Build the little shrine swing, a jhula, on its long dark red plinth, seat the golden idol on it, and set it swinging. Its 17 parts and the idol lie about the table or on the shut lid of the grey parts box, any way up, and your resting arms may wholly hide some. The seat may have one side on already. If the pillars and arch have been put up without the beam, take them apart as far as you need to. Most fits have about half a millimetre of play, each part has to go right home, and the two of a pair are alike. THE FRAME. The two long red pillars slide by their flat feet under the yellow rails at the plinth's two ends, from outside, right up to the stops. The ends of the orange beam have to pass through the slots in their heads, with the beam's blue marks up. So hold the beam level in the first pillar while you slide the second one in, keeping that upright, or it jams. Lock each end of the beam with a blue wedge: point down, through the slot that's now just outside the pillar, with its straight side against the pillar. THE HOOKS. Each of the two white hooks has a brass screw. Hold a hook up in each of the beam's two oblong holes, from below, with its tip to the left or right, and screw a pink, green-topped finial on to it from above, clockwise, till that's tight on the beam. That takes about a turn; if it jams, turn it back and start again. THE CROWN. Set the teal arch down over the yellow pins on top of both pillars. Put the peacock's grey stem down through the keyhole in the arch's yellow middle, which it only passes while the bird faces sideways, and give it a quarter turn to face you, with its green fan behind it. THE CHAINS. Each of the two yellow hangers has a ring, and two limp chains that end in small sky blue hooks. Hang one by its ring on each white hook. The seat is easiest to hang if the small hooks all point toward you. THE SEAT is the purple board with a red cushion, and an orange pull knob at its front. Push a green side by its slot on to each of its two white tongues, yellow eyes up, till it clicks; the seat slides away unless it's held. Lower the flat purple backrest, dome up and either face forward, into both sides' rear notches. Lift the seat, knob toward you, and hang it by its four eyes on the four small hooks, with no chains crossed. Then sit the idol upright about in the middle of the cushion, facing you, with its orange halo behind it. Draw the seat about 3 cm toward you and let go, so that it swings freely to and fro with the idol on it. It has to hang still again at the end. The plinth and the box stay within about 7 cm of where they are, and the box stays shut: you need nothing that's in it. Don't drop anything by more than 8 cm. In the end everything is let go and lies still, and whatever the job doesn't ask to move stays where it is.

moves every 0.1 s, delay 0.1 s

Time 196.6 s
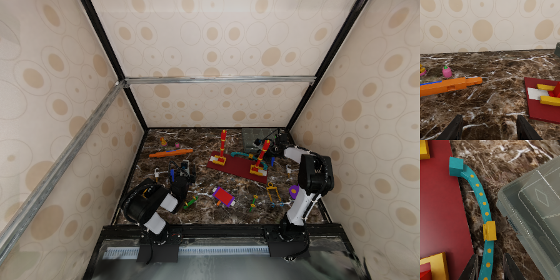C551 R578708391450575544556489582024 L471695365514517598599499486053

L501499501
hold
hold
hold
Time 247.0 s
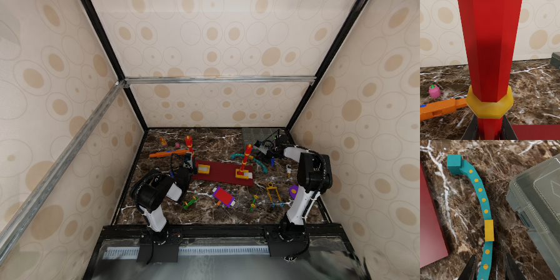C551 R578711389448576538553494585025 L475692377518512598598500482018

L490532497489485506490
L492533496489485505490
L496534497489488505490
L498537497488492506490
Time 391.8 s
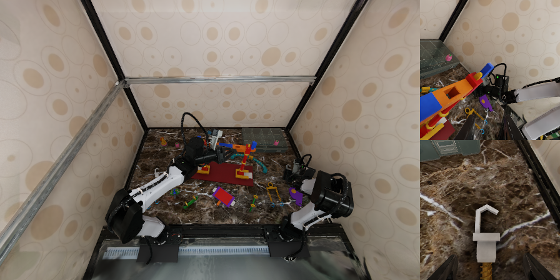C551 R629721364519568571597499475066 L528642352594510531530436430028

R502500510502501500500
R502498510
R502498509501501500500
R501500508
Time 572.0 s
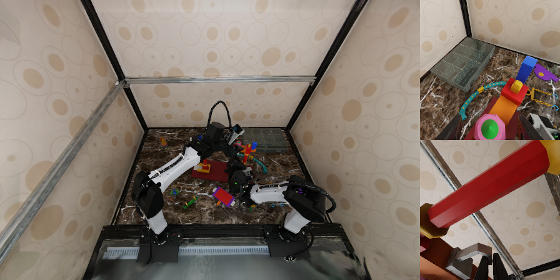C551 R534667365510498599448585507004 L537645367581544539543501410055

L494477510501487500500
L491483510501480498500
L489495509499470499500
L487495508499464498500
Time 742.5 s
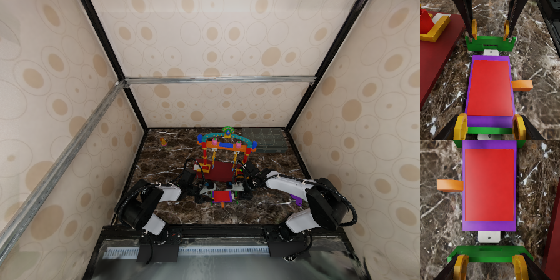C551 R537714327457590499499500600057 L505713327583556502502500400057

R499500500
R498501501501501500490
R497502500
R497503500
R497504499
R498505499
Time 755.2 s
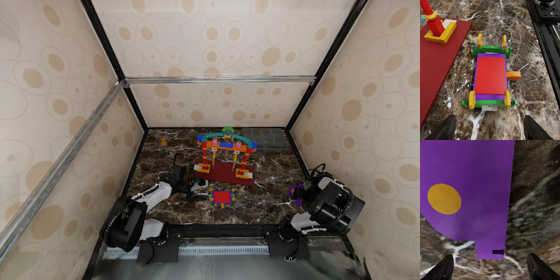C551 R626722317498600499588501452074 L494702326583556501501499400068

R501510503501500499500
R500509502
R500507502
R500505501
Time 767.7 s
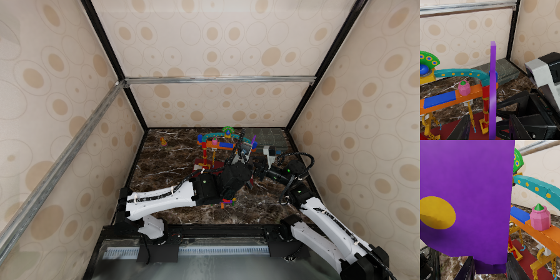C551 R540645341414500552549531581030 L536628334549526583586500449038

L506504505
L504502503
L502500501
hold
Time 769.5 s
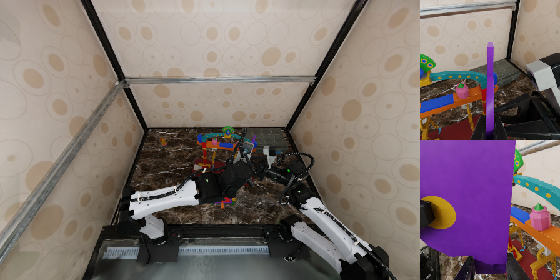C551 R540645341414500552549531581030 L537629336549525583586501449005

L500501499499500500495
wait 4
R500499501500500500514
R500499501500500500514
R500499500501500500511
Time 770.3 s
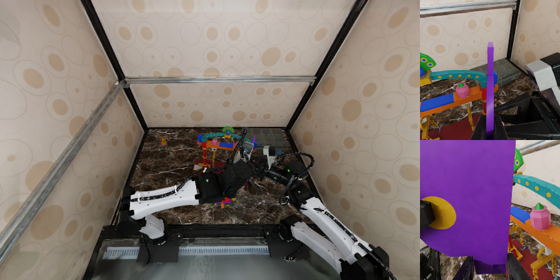C551 R540645341414500552549531581042 L537629336549526583586502449005

L501498500
R501501498499499499500 L501498500
R501503496498498499500 L501498500
R504505492497497499500 L501498500
R506506487496495499500 L500498500
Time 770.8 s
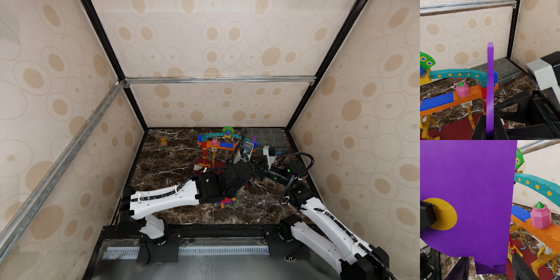C551 R540645340414500551548532582043 L537629336549526583586501449005

R516509482493496499500 L500498500
R523514478490497499500
R524526476480501501500
R521536474470503504500 L500499500
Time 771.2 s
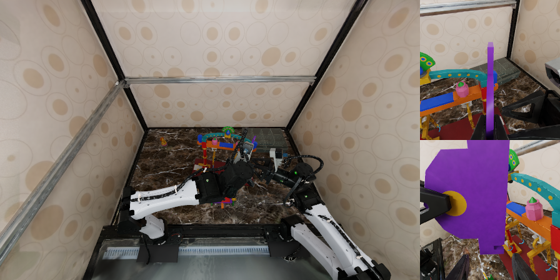C551 R548646334416502554551536578043 L537629336549526583586501449005

R513552472457507506500 L498504497499503503495
R508562471449511507500 L496508495497506506495
R508568474447515506500 L492523492493512514495
R510570476447518505500 L487535491489516521495
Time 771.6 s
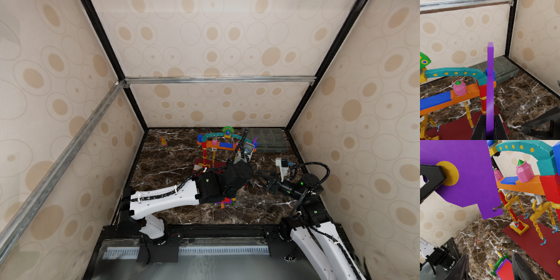C551 R550656325418513555550562560043 L538632334552531580583503444005

R507568490451522503500 L484546492486520527495
R502565502455525501500 L484553492483523530495
R493559509462525499500 L482554490483525531495
R490551514469527499500 L480555489482525531495
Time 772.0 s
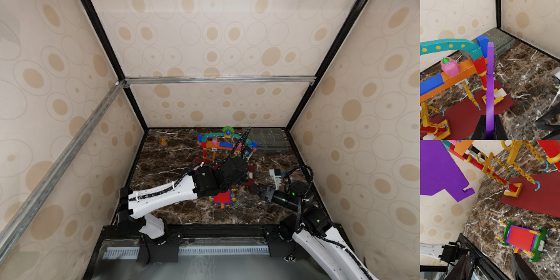C551 R546677319425540553555582516043 L533646335554558561568514428005

R489545510476524497500 L480558488482526532495
R489536506483522498500 L479560488481526532495
R493521503490515499500 L478558488482526532495
R495512501495509500500 L476556488482526532495
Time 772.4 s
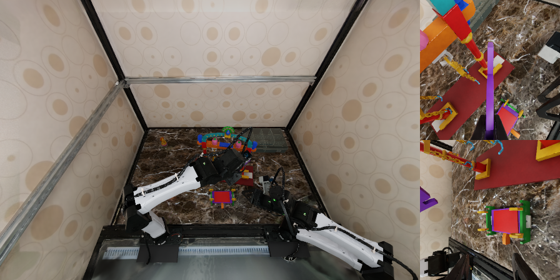C551 R541689317434556551562579494043 L529660335545579541548517414005

R500503505499507502500 L475554488482526532495
R500500505500505501500 L473553489481525532495
R500500504500503501500 L472552490481525532495
R500500503 L471552490481525532495
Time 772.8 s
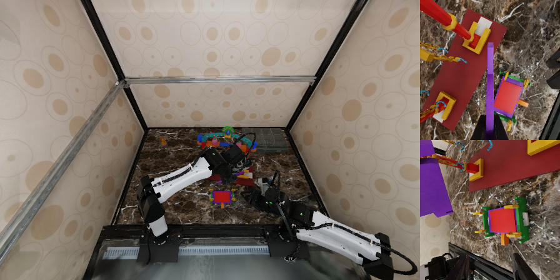C551 R542690318436556553560579488043 L524677335523596517520512403005

R500499503 L474548492483522528495
R500499502 L476545493485520525495
R500500502 L482538495489514517495
R500501502 L487532497493509510495
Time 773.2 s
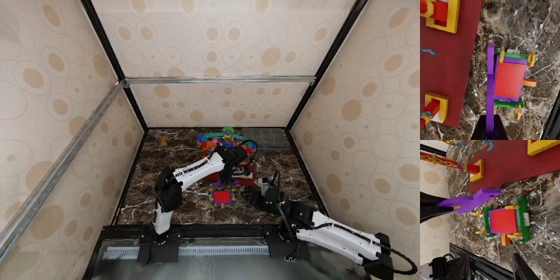C551 R542690318436555554559580488043 L521691336505600504502504400005

L489525498496505506495
L489524497496503504495
L489521497496501504495
L490519497497501504495
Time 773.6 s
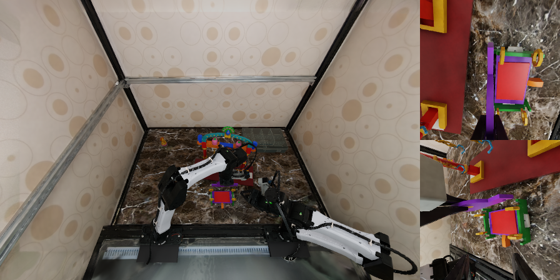C551 R542690318437555554559580488043 L521694337505600504499504400005

L489514495496500504495
L488513493495500505495
L486512492495500506495
L486512492495500506495
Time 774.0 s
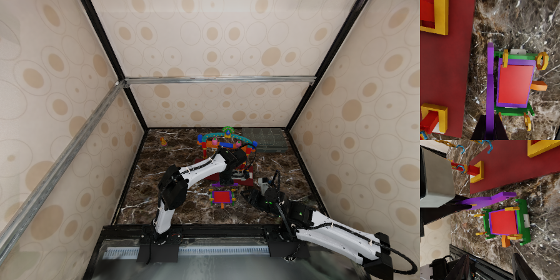C551 R542690318437555554559580488043 L521695337506600504499504400005

L486512492495500506495
L486512492495500506495
L486512492495500506495
L488510493496500505495
L491506495497501504495
L494503496498501503495
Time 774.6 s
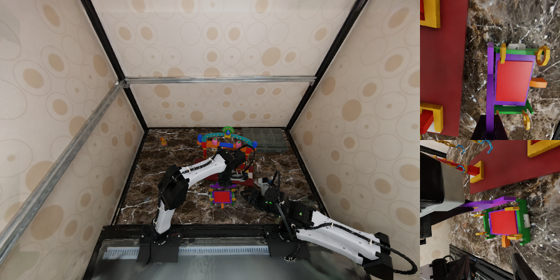C551 R542690318437555554559580488043 L519698336502600502499502400005

L497502497
L498501498
hold
hold
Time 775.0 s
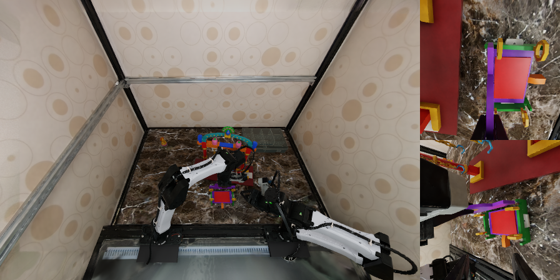C551 R542690318437555554559580488043 L518698335501600501499501400005

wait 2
L502502501
L503503502500500499495
L503506503
L504507503
L504506504
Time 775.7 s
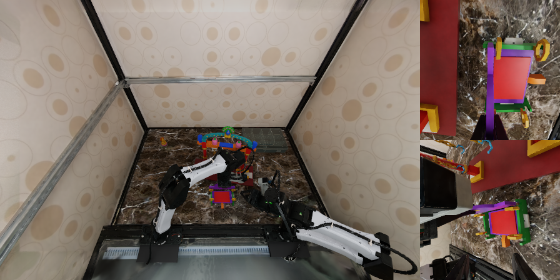C551 R542690318437555554560580488043 L518699335500600500499500400005

L503505503
L503505503
L502503503
L503500503
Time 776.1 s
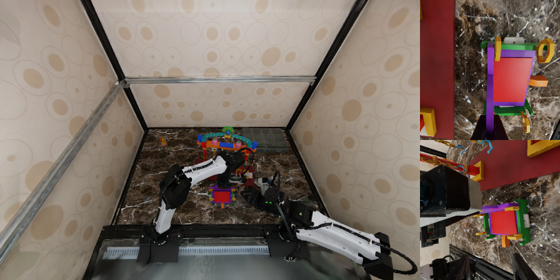C551 R542690318437555554560580488043 L518702335499600499499499400005

L503498503
L503498503
L502498503
L502498503
L502498503
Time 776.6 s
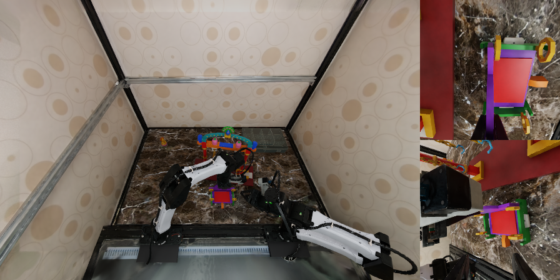C551 R542690318437555554560580488043 L518702335500600499499499400005

L502498503
L502498503
L502498503
L501498503
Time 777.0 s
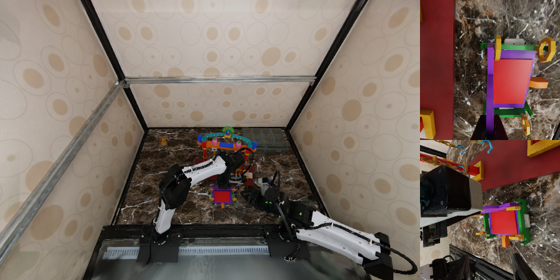C551 R542690318437555554560580488043 L518702335501600499499499400005

L501498502
L500497502
L500497501
L500497501
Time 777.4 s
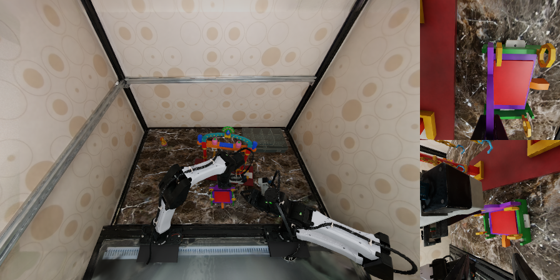C551 R542690318437555554560580488043 L518702335501600500499500400005

L500497501
L500497501
L500497501
L500497501
L500497501
L500497501
L500498500
L501498500
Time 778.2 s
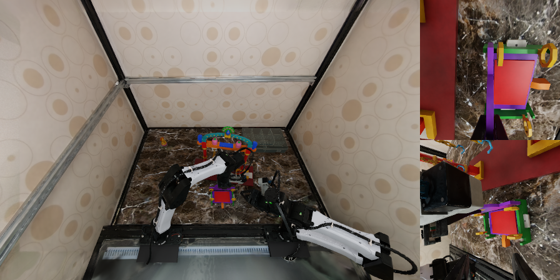C551 R542690318437555554560580488043 L518702336501600500499500400005

L501498499
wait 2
L502499501
L503500502500501499495
L503502502
L503504503
L503507503
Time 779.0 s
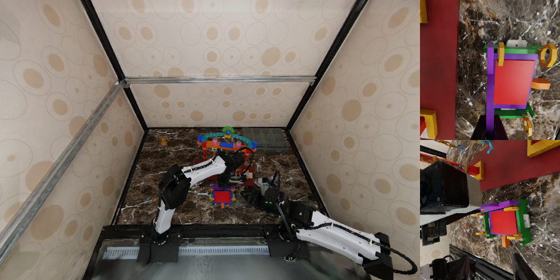C551 R542690318437555554560580488043 L519702336502600501499501400005

L502509502
L501512501
L499514500
L498516499
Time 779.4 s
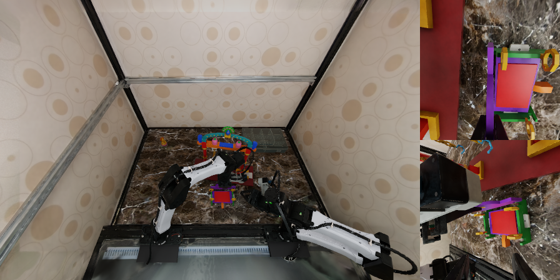C551 R542690318437555554560580488043 L519702337503600502499502400005

L499518500
L499521500
L499523500
L500525500
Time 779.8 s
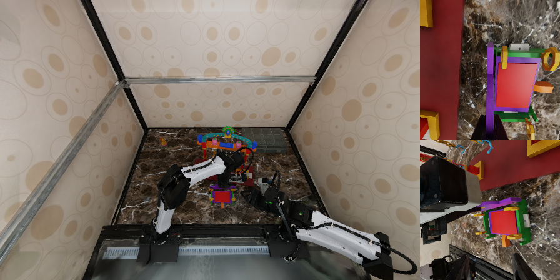C551 R542690318437555554560580488043 L519702336504600503499503400005

L500500500500500500495
hold
hold
hold
L500496500
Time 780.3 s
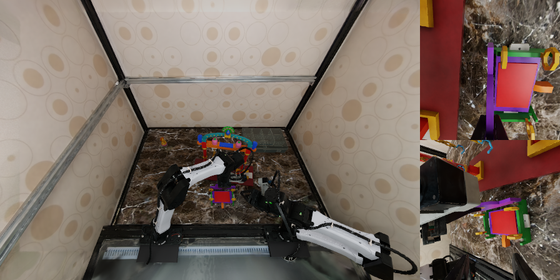C551 R542690318437555554560580488043 L519702336504600503499503400005

L499491499499501501495
L498494498498501502495
L498500497497502503495
L496504497497502503495
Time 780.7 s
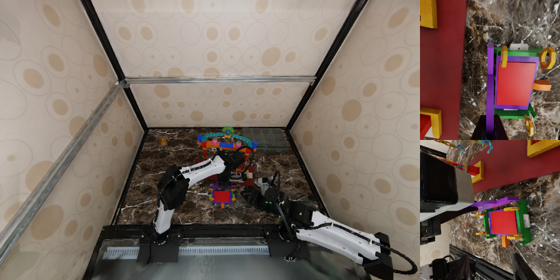C551 R542690318437555554560580488043 L519699337504600503499503400005

L498507497497501503495
L500507499497501502495
L500507500
L501507500
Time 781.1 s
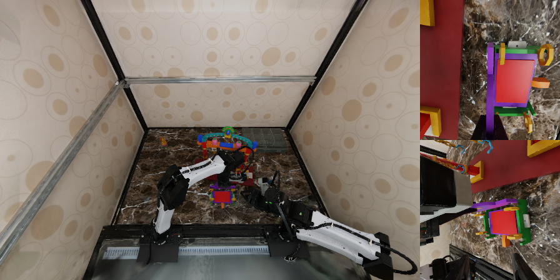C551 R542690318437555554560580488043 L519699336504600502498502400005

L500508499
L500508498497501502495
L500508498497501502495
L500509498497501502495
L500508498
L500507498
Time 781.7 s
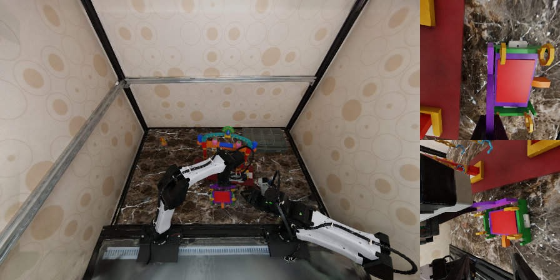C551 R542690318437555554560580488043 L519701336502600501497501400005

L501504499
hold
hold
hold
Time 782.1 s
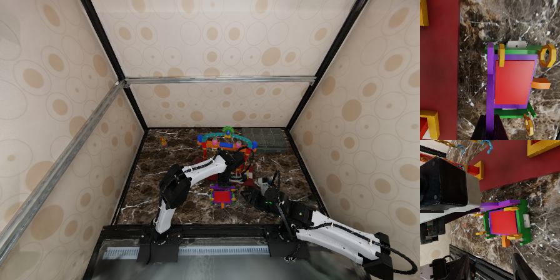C551 R542690318437555554560580488043 L519701336502600500497500400005

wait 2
L499502500
L499503500
L499505500499500501495
L499507499
L499509499499500502495
L499509499
L499508499499500502495
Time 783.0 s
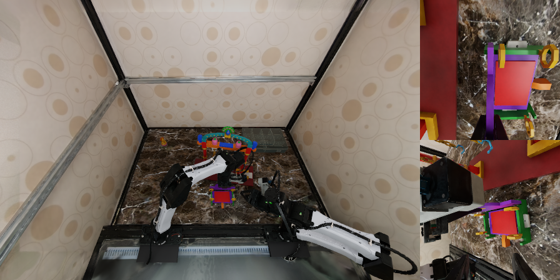C551 R542690318437555554560580488043 L519703336501600499497499400005

L499508499
L499506499
L499504499
L500503499
